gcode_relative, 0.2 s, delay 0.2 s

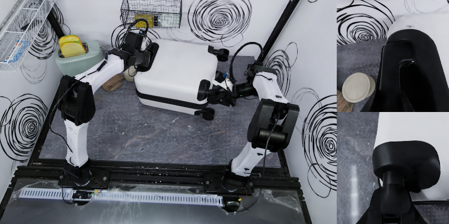R 334 -239 182, 16 75 -64, 97 -24 -3, 42. L 546 91 196, 74 -17 -65, -23 -97 -1, 29. Camera -176 -43 894, 51 0 -86, 3 -100 2

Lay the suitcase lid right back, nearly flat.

T1 G91 G1 X-4.9 Y4.6 Z1.1 A-0.3 B0.3 C-1.9 S36.1
T2 G91 G1 X0.0 Y-0.5 Z0.1 A0.1 B0.0 C-1.7 S22.8
